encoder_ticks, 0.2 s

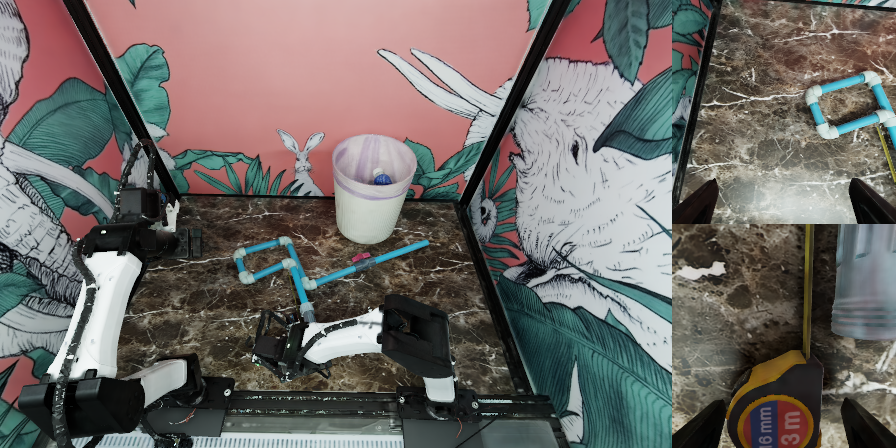R joints 83 109 67 -44 15 62, 82 33 26, 25 3 -97, 35 -94 6, 81. L joints 9 62 72 -65 0 0, 263 342 268, 56 8 -83, 14 -99 0, 92. Camera -175 -42 882, 65 1 -76, 4 -100 2
2997,3293,2816,1546,2219,2755,81,2153,2753,2869,1309,2048,2053,92

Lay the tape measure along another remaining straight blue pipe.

2996,3297,2822,1538,2214,2754,41,2153,2753,2869,1309,2048,2053,93
